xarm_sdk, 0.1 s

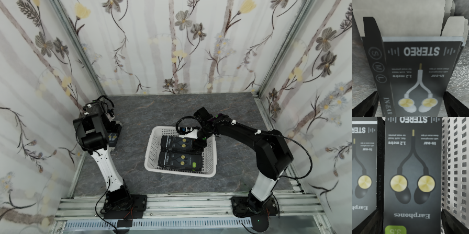R 278 -21 94, 2 44 -90, 100 -9 -2, 80. L 378 476 23, -1 0 -100, 2 -100 0, 89. Camera -155 44 883, 61 3 -79, 2 -100 -2
right.set_servo_cartesian([277.7, -21.3, 93.7, -178.6, -25.9, 84.5])
right.set_gripper_position(719)
left.set_servo_cartesian([378.3, 476.4, 22.8, 179.9, 0.8, 1.3])
left.set_gripper_position(800)

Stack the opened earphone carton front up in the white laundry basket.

right.set_servo_cartesian([279.4, -19.1, 140.0, -181.3, -30.5, 85.3])
right.set_gripper_position(712)
left.set_servo_cartesian([380.5, 475.6, 47.6, 178.9, -2.6, 0.0])
left.set_gripper_position(783)
